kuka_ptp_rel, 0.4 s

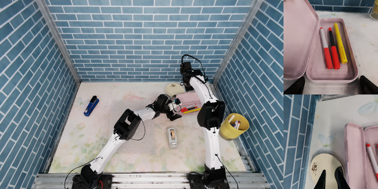R joints 9 138 138 -64 28 88, 563 -298 144, 44 -40 -81, -90 -16 -41, 18. L joints -42 156 118 7 32 18, 442 -214 12, 18 -88 -44, -98 -20 0, 93. Camera -131 50 887, 64 0 -77, 0 -100 0

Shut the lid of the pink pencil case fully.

R: GRIP(17.4)
L: PTP_REL {A1 -0.23, A2 1.14, A3 2.22, A4 -0.97, A5 -0.20, A6 -0.15}
L: GRIP(93.4)
